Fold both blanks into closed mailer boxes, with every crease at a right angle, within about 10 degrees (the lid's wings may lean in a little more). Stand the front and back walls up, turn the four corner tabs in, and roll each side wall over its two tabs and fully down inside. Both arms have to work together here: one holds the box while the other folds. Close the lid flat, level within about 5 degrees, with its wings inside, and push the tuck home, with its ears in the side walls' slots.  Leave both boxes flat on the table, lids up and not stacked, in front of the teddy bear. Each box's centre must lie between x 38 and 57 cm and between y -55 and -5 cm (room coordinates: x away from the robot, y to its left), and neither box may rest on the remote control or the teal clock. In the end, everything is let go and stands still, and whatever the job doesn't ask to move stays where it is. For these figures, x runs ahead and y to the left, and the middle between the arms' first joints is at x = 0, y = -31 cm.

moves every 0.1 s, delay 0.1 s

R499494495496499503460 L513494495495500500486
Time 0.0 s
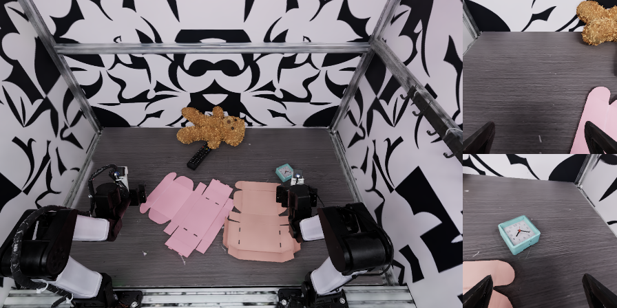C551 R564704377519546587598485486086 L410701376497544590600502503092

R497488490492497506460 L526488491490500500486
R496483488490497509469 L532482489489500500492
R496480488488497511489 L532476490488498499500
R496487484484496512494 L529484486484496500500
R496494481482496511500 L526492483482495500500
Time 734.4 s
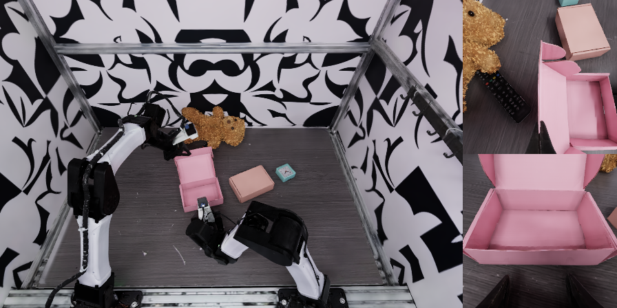C551 R478717356476547585596499528059 L463684399563576516527499404001

R503497502
R503497502
R502497502
R502497502
R502497502
R502497502
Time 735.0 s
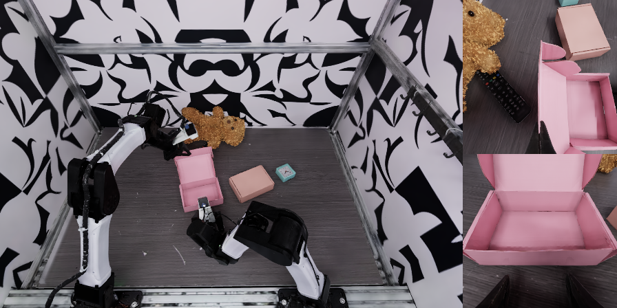C551 R478717356476547585596499528059 L463684399563576516527499404001

R502498502
R501497501
R500497501
R500498500
R500498501
R499498504
R499498507
R497498510
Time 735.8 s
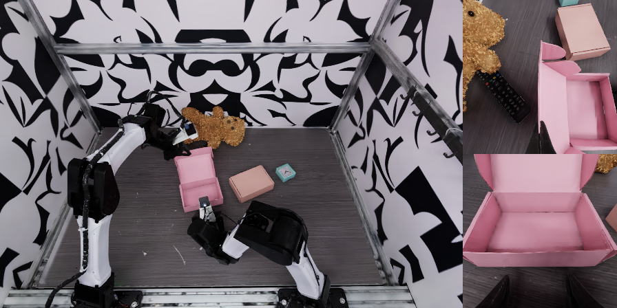C551 R479716357476546585596500527059 L463684399563576516527499404001

R495498512
R492498511 L500496496
R490497510 L501492492501500501500
R490497509 L502490488502500501500
R490498509 L502487486503500501500
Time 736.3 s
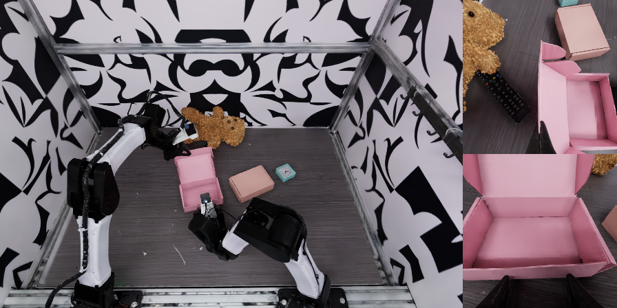C551 R479716361478546586597499525059 L464683397563576517526500403001

R490498509 L502488486504499502500
R490498509 L501492488505499502500
R490498509 L501496487506498503500
R490498509 L501498487508498504500
R490498509 L501499487510498504500
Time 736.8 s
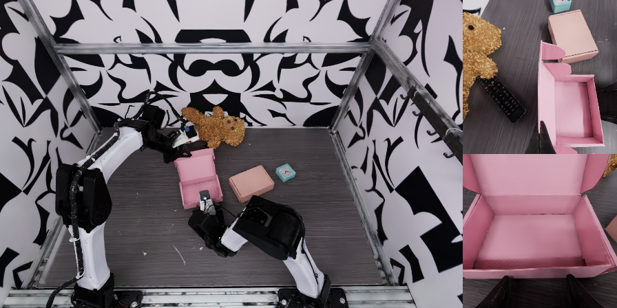C551 R478717364478546586597499525059 L466679390562575522525507403001

R491498509 L502499487512498505500
R491498508 L501500488515498505500
R491498507 L502502489517497505500
R491498506 L502504489518497505500
R492498504 L502504490519497505500
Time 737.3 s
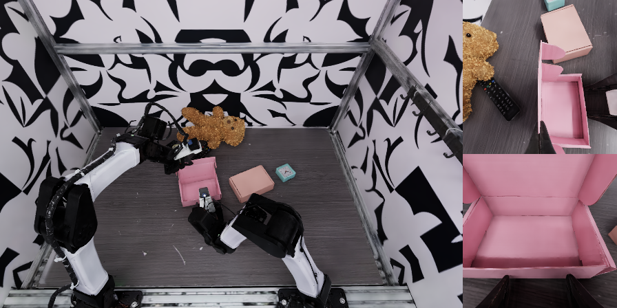C551 R478716366478546586597499525059 L468680382559574531523522405001

R492498503 L502505490520497505500
R493499502 L502506491522496505500
R503497492500497500500 L501504495520496505500
R513496481500495500500 L500502500517495504500
R521495472500493500500 L498500505514495503500
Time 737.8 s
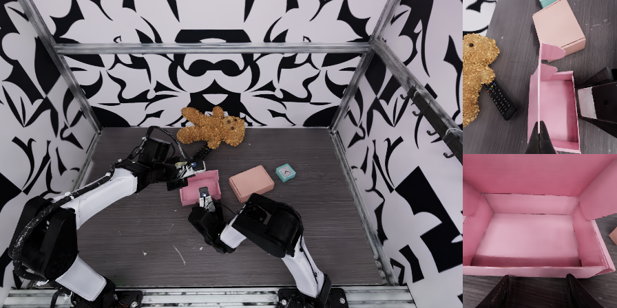C551 R482719363478547585597498526059 L470683373555570546520542411001

R520483475499490502460 L498501504513496503500
R519479481498487502460 L498502501513496503500
R516476486497486502460 L499504499513497503500
R517475489496485502479 L499505498512497503500
R515476492495484501493 L499505498513497503500
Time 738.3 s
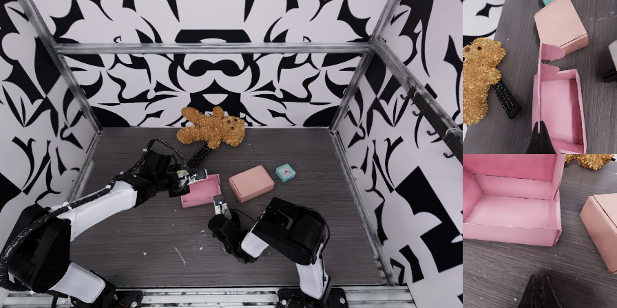C551 R493714357471551581594498535000 L471685370553566552520550416001

R515478491493482498500 L499506498514497503500
R513481491491482496500 L499506498514497503500
R511485489490482495500 L499505500513497503500
R508493487491484494500 L498502503512497502500
R507499487490485493500 L498501504511497502500
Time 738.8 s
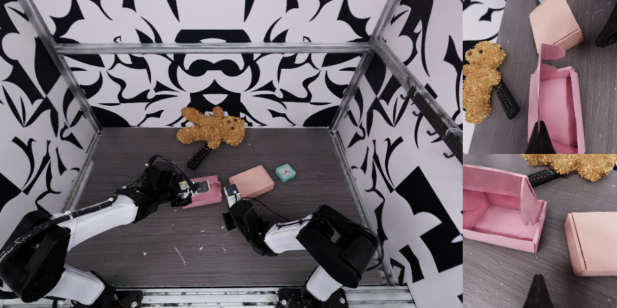C551 R502704357460556572588501548000 L472689366552562559518560422001

R506501489491486493500 L497501504511497502500
R505499492492488495500 L497500504510497502500
R501493495494489497500 L497500504509497501500
R498489497495489498500 L497500504508497501500
R495488498497491499500 L497499505507497501500
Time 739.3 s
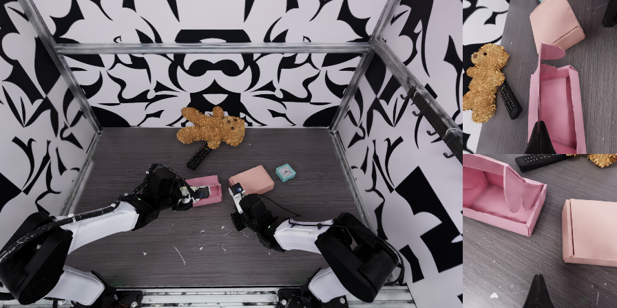C551 R507705355459565564584499555000 L472690365551559563517565426001

R493489498498493500500 L497501503508497501500
R492491497499494501500 L497502502509497502500
R492490499500495501500 L497502502508497502500
R492488501501496502500 L497500504507497501500
R492487502502496502500 L496498506506497501500
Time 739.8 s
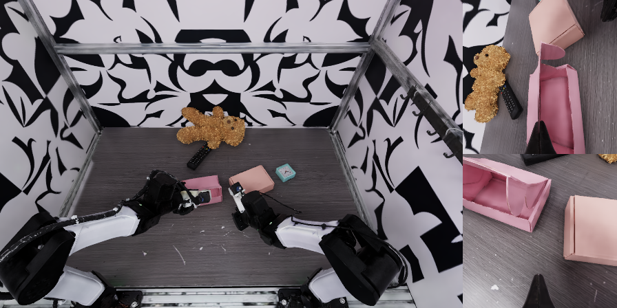C551 R507706354458568560582499558000 L473692364550557565516568429001

R492487502502497503500 L496498506505497500500
R492487502502497503500 L496498506504497500500
R492487502502497503500 L496498505504497500500
R492487502502497503500 L496499505504497501500
R492487502502497503500 L496499505504497501500
R492487502502497503500 L496499505504497500500
R492487502502497503500 L496499505504497500500
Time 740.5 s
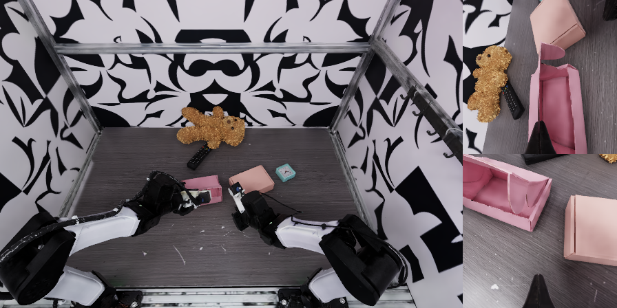C551 R507706354458568560581499558000 L473691364550556566516569429001

R493488502501497503500 L496499505504497500500
R495491502 L496498505503497500500
R498497500 L496499505503497501500
L496498505503497501500
L496499505503497501500
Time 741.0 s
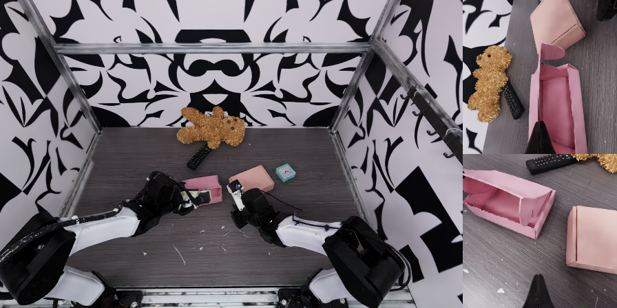C551 R505702355454566560580501560000 L473692364550556566516569429001

L496498505503497500500
L496498505503497500500
L496498505503497501500
L496499505503497501500
L496499505503497501500
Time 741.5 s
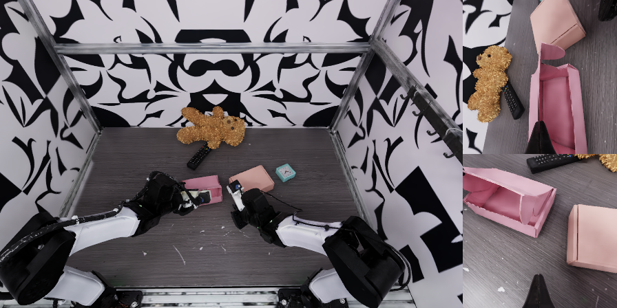C551 R505703355454566559580501560000 L473692364550556566516569429001

L496499505503497501500
L496498505503497500500
L496499505503497501500
L497499505503497500500
L497499504503497500500
L497499504503498500500
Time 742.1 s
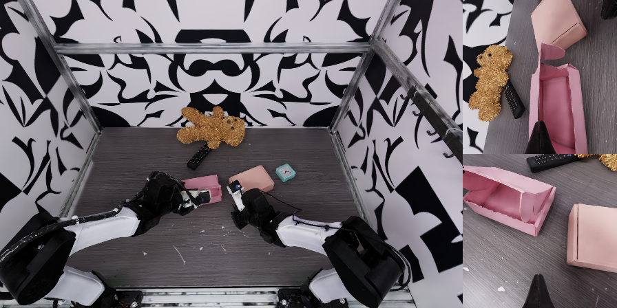C551 R505703355454566559580501560000 L472691365550555567516570430001

L498499504503498500500
L498499503502498500500
L498499503502498500500
L498500503502498500518
L498500503502498500518
L498500503502498500514
L498500503
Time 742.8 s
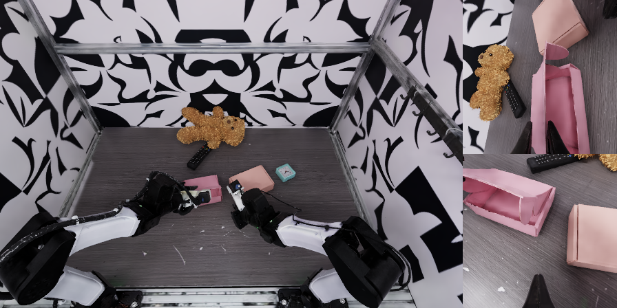C551 R505703355454566559580501560000 L472691365549555567516570430018

L498500503
L498500502
L499502501
L499502501
L499496494
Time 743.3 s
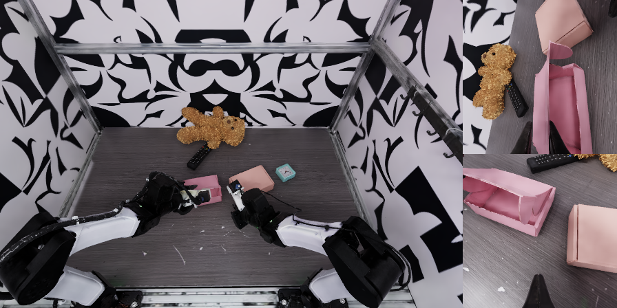C551 R505703355454566559580501560000 L472691365549554569517571432018

L498490487
L498485481
L496483478
L495493484497499501500
L494504490496498502500
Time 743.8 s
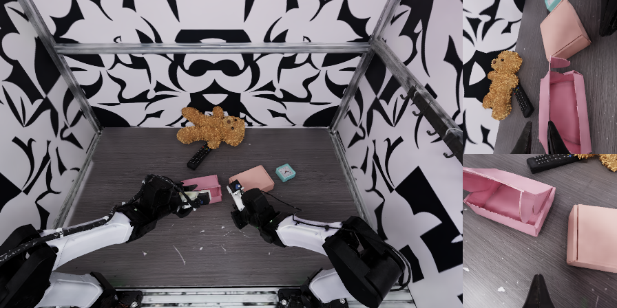C551 R505703355454566559580501560000 L473682360551549570518574435018

L489505496489500498512
L485500499484502492512
L483492501480505486507
L486482503480507481500
L493485505479510479500
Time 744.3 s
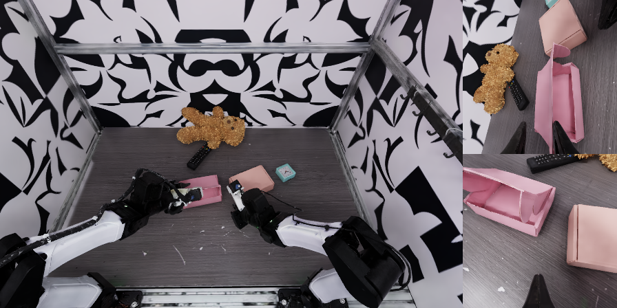C551 R505703355454566559580501560000 L465682362554554564524563426030

L496495505478512478500
L496504507477512478500
L496511507476513479500
L496509507476513478500
L497503508478513477500
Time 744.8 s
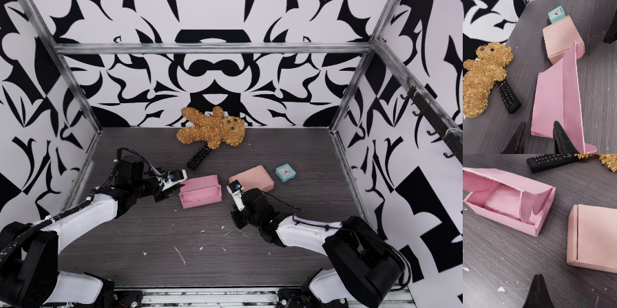C551 R505703355454566559580501560000 L459683369570552548531538413030

L500505505479512477500
L502508501481512479500
L504508498483511481500
L504502498488508486500
L503498499491507487500
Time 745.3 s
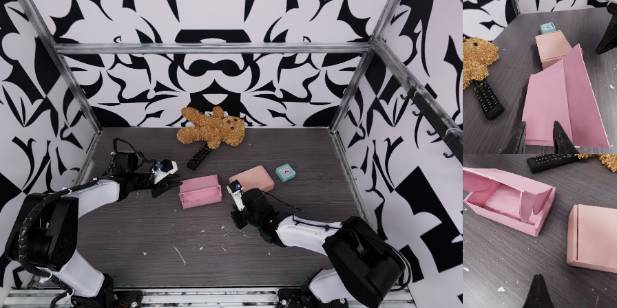C551 R505703355454566559580501560000 L458689372584544532529514405030

L503497500492506489500
L501501503491505489500
L500504503490505489500
L499504502490505489500
L499503502490505489500
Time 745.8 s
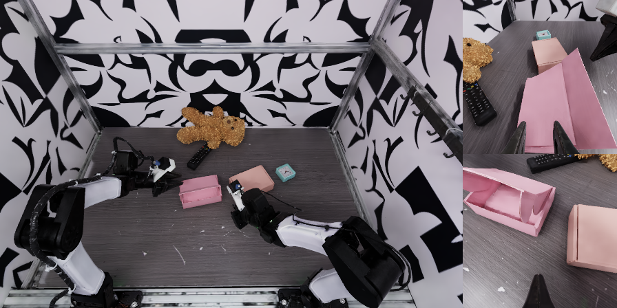C551 R505703355454566559580501560000 L458690374588538527527505404030

L500500500492504491515
L500498499494504493515
L501497498495503495509
L500497498495503495500
L500499498495503496500
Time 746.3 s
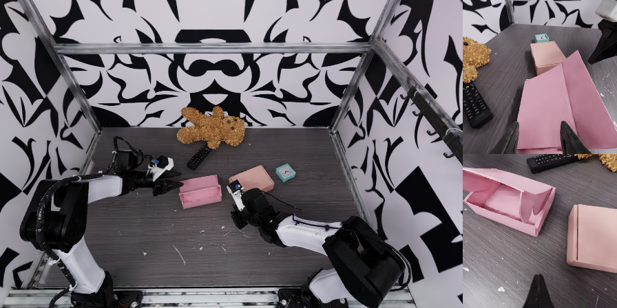C551 R505703355454566559580501560000 L458690375590536525526503403045

L500499498495502496500
L500499498495502496500
L499500497495502496500
L499500497495502496500
L499500497495502496500
L500500497494502496500
L499501497494502496500
L499501497494502496500
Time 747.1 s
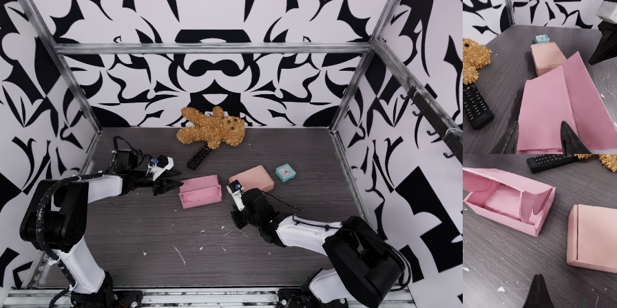C551 R505703355454566559580501560000 L458690375590536525526503404045

L500501496495503496500
L500501497495503496500
L499501497495503496500
L499501497494502496500
L499501497494502496500
L499501497494502496500
L499501497495502496500
L499501497495502496500
L499501497495502496500
L499501496494502496500
L499502496494502496500
L500502497494502497500
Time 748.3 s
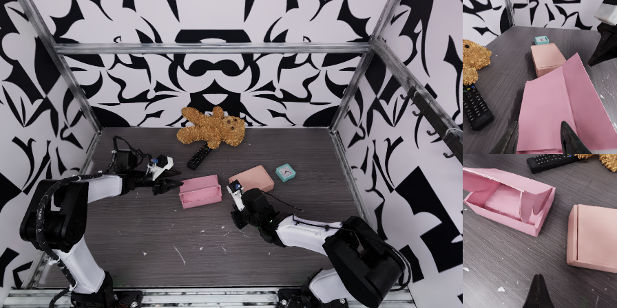C551 R505703355454566559580501560000 L458689375591534525526502403045

L500502497495502498500
L500502497495502498500
L500502497495502498500
L500502497495502498500
L500502497495502498500
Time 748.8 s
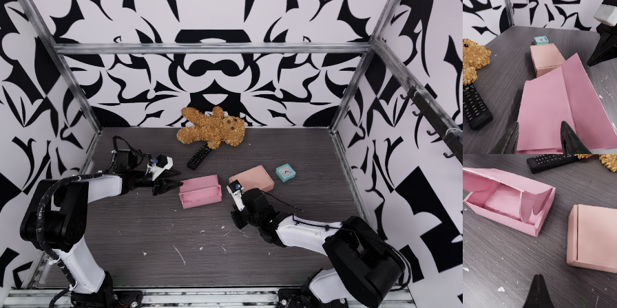C551 R505703355454566559580501560000 L458690375591534525526501403045

L500502497496502498500
L498512496496502498500
L496523494496502498500
L496527494496502498500
L497528492497502498500
